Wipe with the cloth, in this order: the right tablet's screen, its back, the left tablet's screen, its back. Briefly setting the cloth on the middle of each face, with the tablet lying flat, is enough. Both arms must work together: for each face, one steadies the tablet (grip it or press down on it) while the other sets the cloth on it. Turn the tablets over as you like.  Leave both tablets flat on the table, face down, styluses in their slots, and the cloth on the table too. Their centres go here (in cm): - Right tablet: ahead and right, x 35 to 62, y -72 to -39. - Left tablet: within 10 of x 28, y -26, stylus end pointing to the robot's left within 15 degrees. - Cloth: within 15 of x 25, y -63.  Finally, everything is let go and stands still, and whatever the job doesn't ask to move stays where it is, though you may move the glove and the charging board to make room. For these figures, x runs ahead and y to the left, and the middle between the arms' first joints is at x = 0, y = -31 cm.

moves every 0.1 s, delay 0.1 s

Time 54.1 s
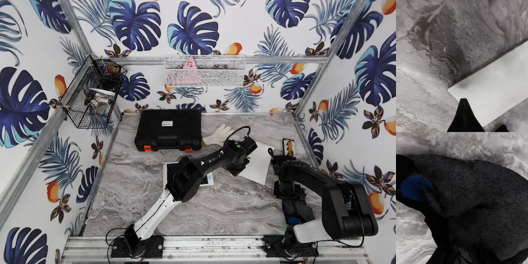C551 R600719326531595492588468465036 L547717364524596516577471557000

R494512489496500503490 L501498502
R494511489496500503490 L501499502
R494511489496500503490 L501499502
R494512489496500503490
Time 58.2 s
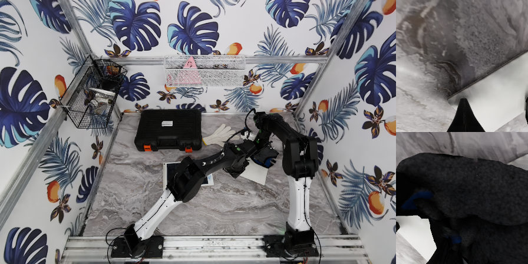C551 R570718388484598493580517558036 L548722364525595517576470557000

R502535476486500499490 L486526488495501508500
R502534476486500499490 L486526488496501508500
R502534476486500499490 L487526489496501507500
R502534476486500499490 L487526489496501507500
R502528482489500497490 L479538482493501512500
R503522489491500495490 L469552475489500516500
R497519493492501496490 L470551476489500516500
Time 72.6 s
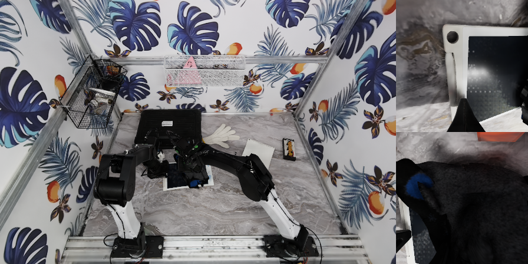C551 R480720367471593523596527511032 L455722357530595501595470509000

R538557469484499481490 L496511496496500502500
R537556469484499481490 L496511496496500502500
R537555469483499481490 L496511496496500502500
R537555469483499481490 L496511496497500503500
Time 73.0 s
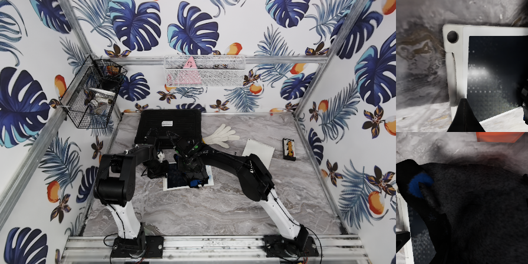C551 R480721367471593523596527511032 L455722357531595501595469510000

R537555469483499481490 L497511496497500502500
R537555469483499481490 L497511496497500503500
R537555469483499481490 L497511496497500503500
R537555469483499481490 L497511496497500503500
R537555469483499481490 L497511496497500503500
R537555469483499482490 L497511496497500503500
R537555469483499482490 L497511496497500503500
R531545473485499484490 L497511496497500503500
R526534477487499487490 L497511496497500503500
R519512483490499491490 L497511496497500503500
R512489489493499495490 L497511496497500503500
R515460488494500496490 L497511496497500503500
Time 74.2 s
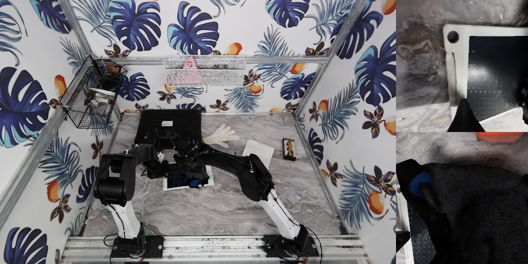C551 R481721367472593523596526511031 L455722357531595501595469510000

R515433490495501498490 L497511496497500503500
R530422489495503500490 L497506496497500502500
R547418486494505501490 L497502495496500502500
R571438476491507497490 L494497497497500505500
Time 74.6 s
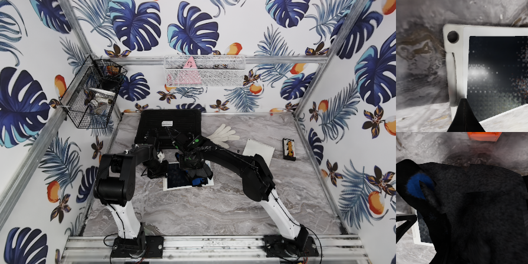C551 R485709363477596517597522509031 L455722357531595501595469510000

R586457474490510494490 L491491500498499508500
R592477468489510491490 L480492500498499519500
R591486465488509489490 L471492501498499530500
R589486465489509489490 L477494502499500527500
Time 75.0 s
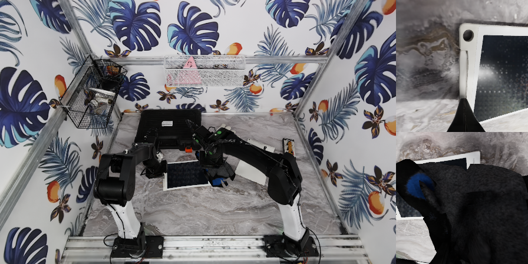C551 R512699356486599510599514497031 L451722357521598499597479511000

R589484466491508488490 L488495503499501520500
R590483466493507488490 L493496502499501512500
R592484466494507486490 L495497502499500507500
R593485466494506485490 L497497502500500504500
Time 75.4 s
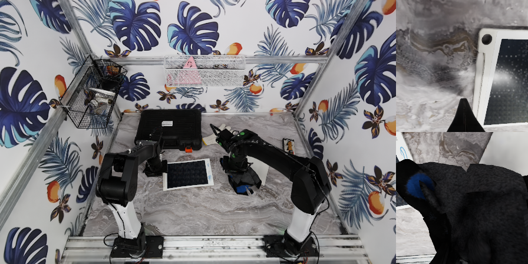C551 R536698347497600501599503486031 L448721357504600498599496510000

R593487466495505483490 L499497502500500503500
R593488467496505483490 L500497503
R592489467497504482490 L501497503
R586494472499504484490 L501497502
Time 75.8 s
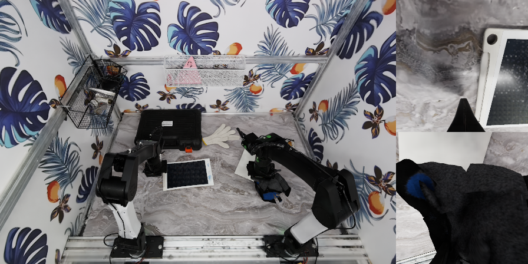C551 R568696338514599495596485475031 L447721357502600498600498510000

R580500477501504485490 L501498501
R563518483502503488490
R547534490505502491490
R527542495504500494490
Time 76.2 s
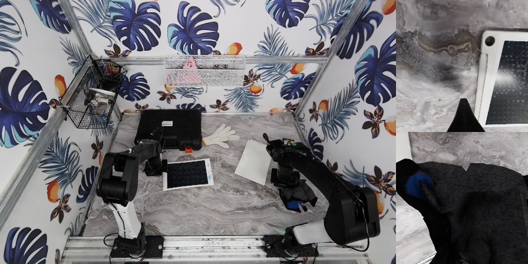C551 R592700329526596492590473466031 L447721357501600498600500510000

R514542500504500497490
R507534505504499498490
R504531504502500499490
R504523500500499499490
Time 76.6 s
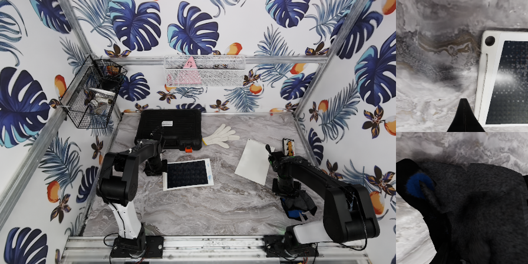C551 R596714326529595491589469466031 L447721357500600498600500510000

R504516498500500499490
R504510495499500499540
R504508494498500499540
R503506496498500499537
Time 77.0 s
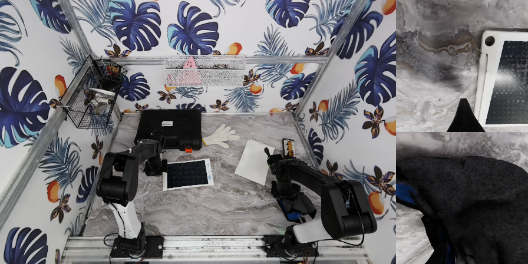C551 R597719326530595491589469466053 L447721357500600498600500510000

R502499498499500500506
R503498497
R503497497
R502497496
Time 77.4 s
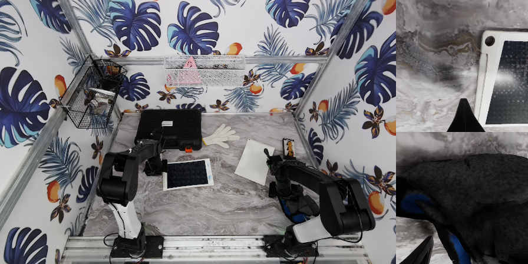C551 R597720326530595491589469466074 L447721357500600498600500510000

R502497496
R502497496
R502497496
R501497496
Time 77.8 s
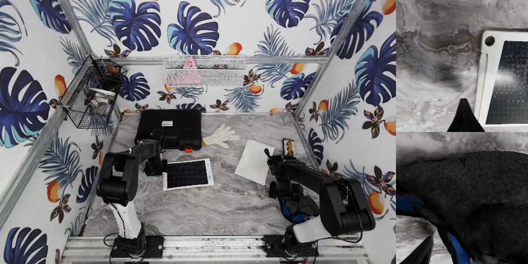C551 R597720326530595491589469466074 L447721357500600498600500510000

R500498497
R500498499
hold
hold
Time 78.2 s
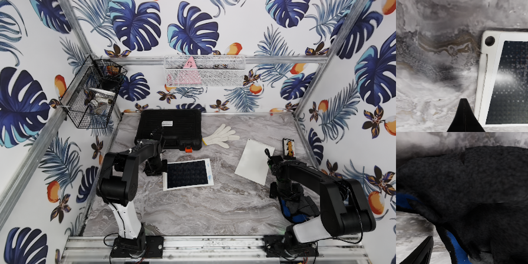C551 R598720325530595490589468466074 L447721357500600498600500510000

hold
hold
hold
hold
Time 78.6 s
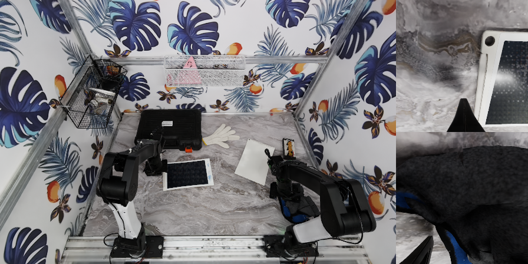C551 R598719325530595490589468466074 L447721357500600498600500510000

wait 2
R499487494497501499500
R497474487494502499500
R485458495496503500506
R473448504498502502506
R450456521502497507506
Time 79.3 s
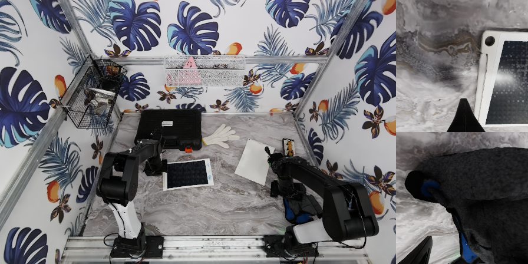C551 R596711325531594488588467467078 L447721357500600498600500510000

R434467530503494512500
R422488533502490515500
R416504535501489516500
R415513533500488517506
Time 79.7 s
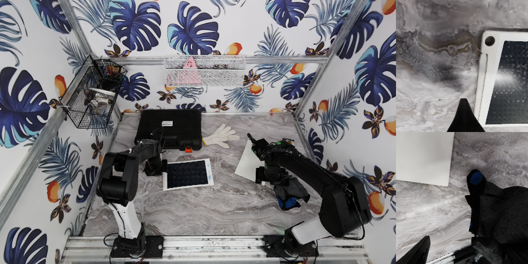C551 R575700337521598498595479476082 L447721357500600498600500510000

R412514536501487518506
R410515536502486519506
R409515536502486520500
R410519534501486519500
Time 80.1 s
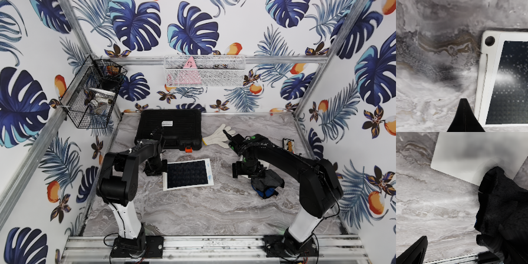C551 R550704346508600499599492491089 L447721357500600498600500510000

R412520533499487517500
R415524532499489514500
R418527532499491511500
R434530526499495508500
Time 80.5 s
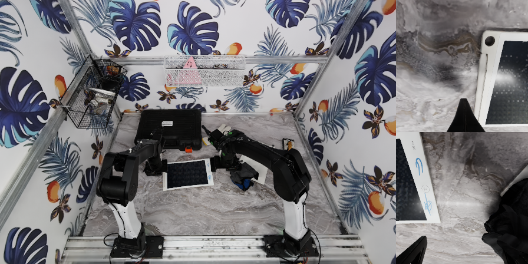C551 R525709358495600500600505503090 L447721357500600498600500510000

R450531520500497505500
R468528511499499503500
R475524508
R481517505
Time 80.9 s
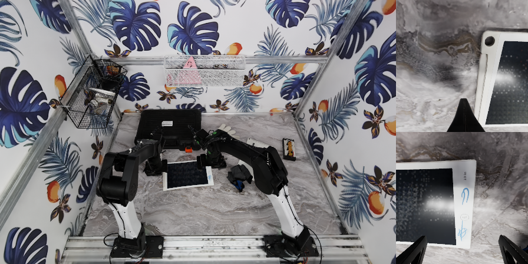C551 R511717364491600500599509508090 L447721357500600498600500510000

R485513503
R488510501
R488509501
R488509501
R489509501
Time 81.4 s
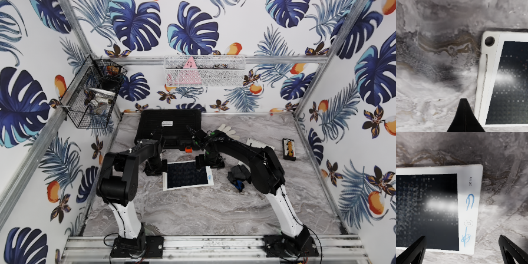C551 R510719365491600500599509507090 L447721357500600498600500510000

R491509500
R494506500
R496503500
R498500501
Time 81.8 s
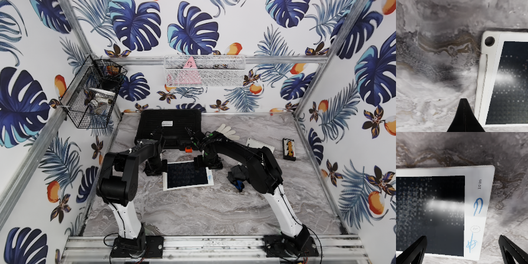C551 R508721365490600499599510507090 L447721357500600498600500510000

hold
hold
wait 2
R505488495498500497500
R509476489496500495500
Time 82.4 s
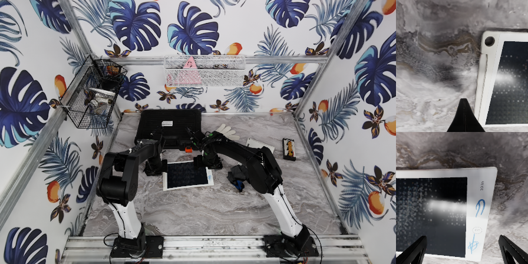C551 R507721365489599499599511507090 L447721357500600498600500510000

R510458486495500495500
R512447482495500495500
R518438481497500495500
R525432479498500496500
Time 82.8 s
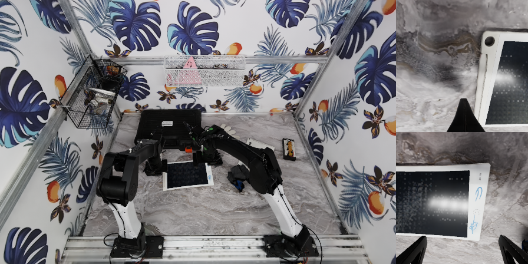C551 R507710364490599498599510507090 L447721357500600498600500510000

R537431480500501497500
R546428483503502499500
R558441483505503499500
R568458482504504497500
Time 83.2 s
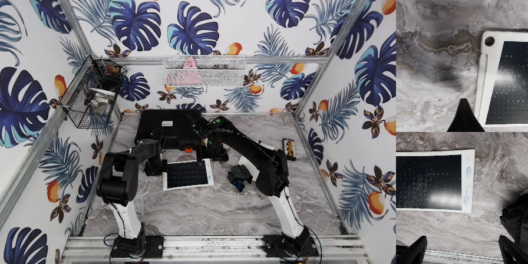C551 R513692359490599499599510507090 L447721357500600498600500510000

R576479479502503495500
R574489480502502495500
R569494481502501495500
R563493484503500496500
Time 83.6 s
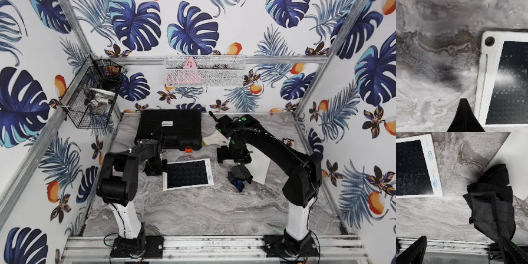C551 R536685352495600498600505500090 L447721357500600498600500510000

R550493488503500497500
R540494489503501498500
R525495493
R516496495
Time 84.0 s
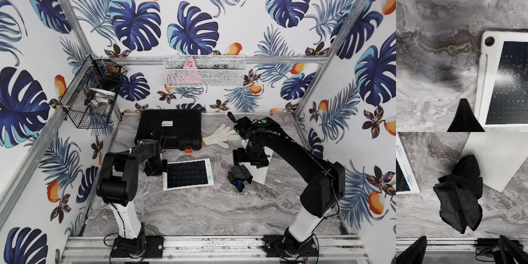C551 R551684349497600499600503496090 L447721357500600498600500510000

R509496497
R508497496
R508497496
R509497496
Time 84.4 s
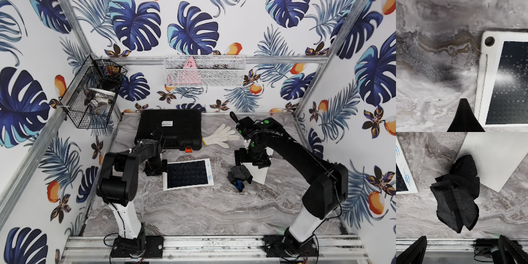C551 R552684348497600500600503497090 L447721357500600498600500510000

R507496497
R504497498
R503499499
R502501499
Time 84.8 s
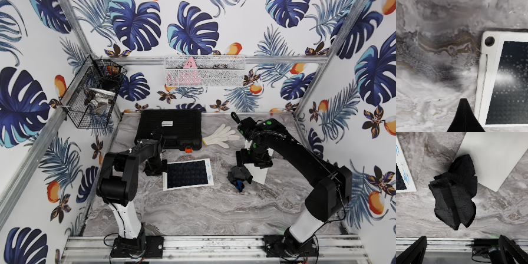C551 R553683348497600501600503498090 L447721357500600498600500510000

hold
hold
hold
R493507501501501500500
R486513503502501501500
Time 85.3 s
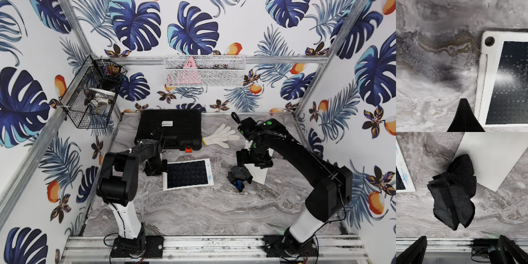C551 R553683348497600501600503498090 L447721357500600498600500510000

R482522503503501502500
R479529503503501502500
R483532504503500502500
R487531506503501502500
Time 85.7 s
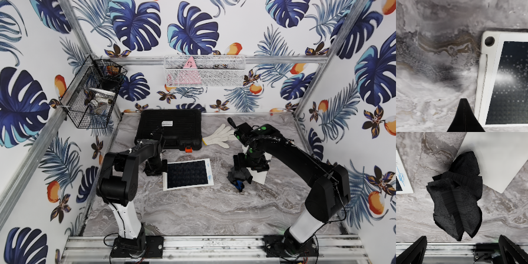C551 R551690346498600501600502499090 L447721357500600498600500510000

R490530508503501502500
R491530507503501502500
R492532507
R492533506
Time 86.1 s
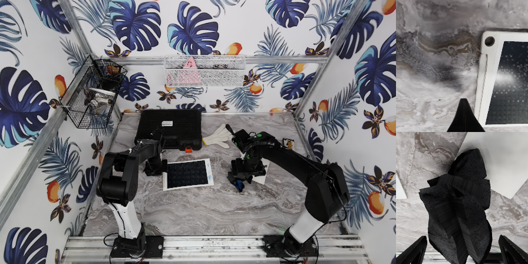C551 R550699346497600502600503499090 L447721357500600498600500510000

R493532505501501501500
R493531504
R495527502499500500500
R497523499497500499500
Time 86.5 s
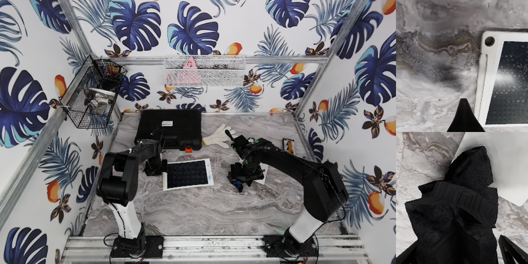C551 R550707346497600503600503499090 L447721357500600498600500510000

R497517498497500498500
R497514498497501498500
R498511498497501499460
R498510498498500499460
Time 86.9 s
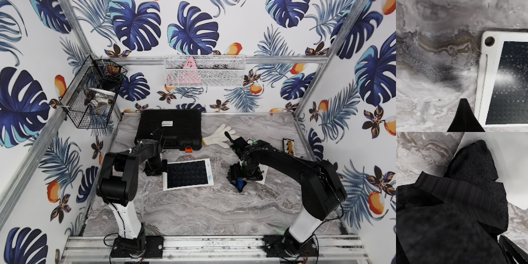C551 R550710346497600502600503499081 L447721357500600498600500510000

R498510497497500499460
R499510497497500498460
R499510497497500498460
R499509497497500498460
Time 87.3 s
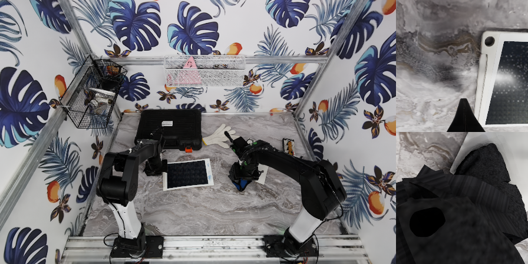C551 R549710347496600503600504498058 L447721357500600498600500510000

R499509497
R499508497
R499508497
R499508497
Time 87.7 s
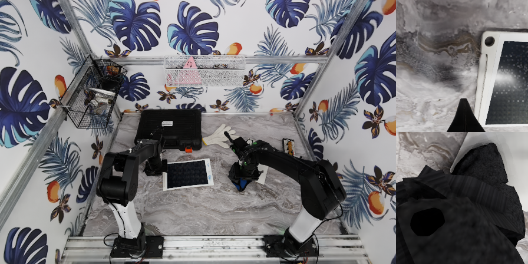C551 R549710347496600503600504498058 L447721357500600498600500510000

R499508497
R500508497
R500508497
R500508497
R500508497
R500508497
R500508497
R500508497
R500508497
R500508497
R500508497
R503497492495500497490
R506487487493500496490
R509471483494500496490
R511458481495499497490
R524455479499500500490
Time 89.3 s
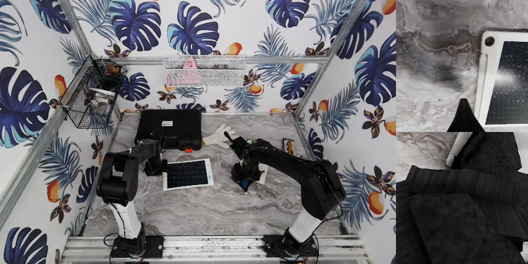C551 R551707344500600497600500498058 L447721357500600498600500510000

R537456477503500502490
R555468472503501502490
R566483469501501501490
R569493469499501500490
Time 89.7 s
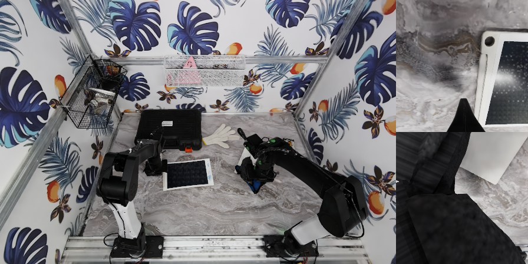C551 R563697337498600500600502495058 L447721357500600498600500510000

R568495472500500500490
R568494480502500501490
R568494485504499501490
R562502493505500500490
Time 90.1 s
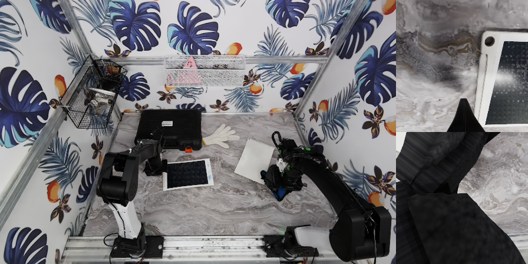C551 R587696329498600500599502484058 L447721357500600498600500510000

R555511498505499499490
R539523502505499499490
R527530506505499499490
R513530507504498499490
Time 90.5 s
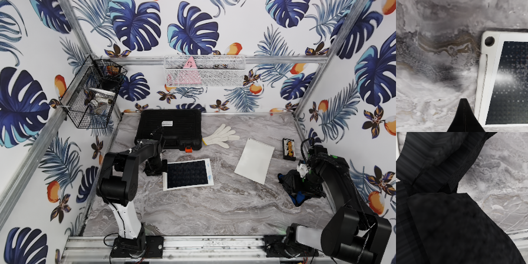C551 R605702325498600500597502476058 L447721357500600498600500510000

R506526507504499500490
R502518506504499500490
R501514504502499500490
R501507505
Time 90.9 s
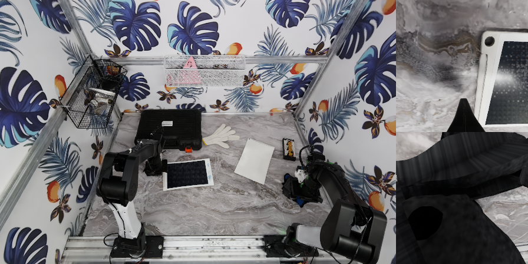C551 R606711323498600499597502477058 L447721357500600498600500510000

R502502505
R502499505503500500536
R501499504502500500536
R501499504502500500530
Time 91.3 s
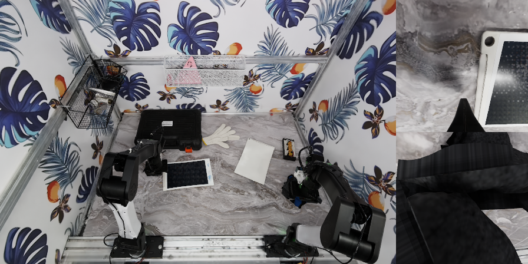C551 R606712324498600499597502477077 L447721357500600498600500510000

R501498503
R500499503
R500499502
R500499502
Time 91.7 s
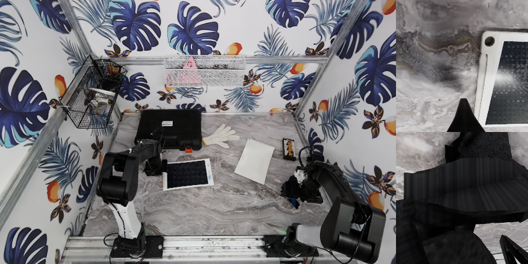C551 R606712324498600500597502477093 L447721357500600498600500510000

R498492497499500501500
R497486493497500502500
R496475491496500502500
R496465491497500502500
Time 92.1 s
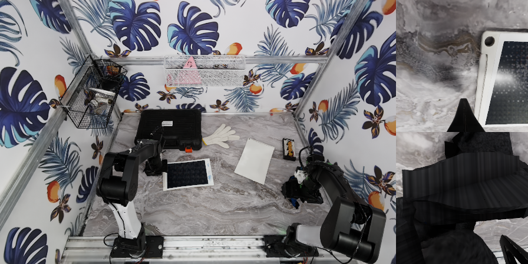C551 R606711323498600498597502477093 L447721357500600498600500510000

R496452493
R496443492497500502500
R496442494498500502500
R496446494498500501500
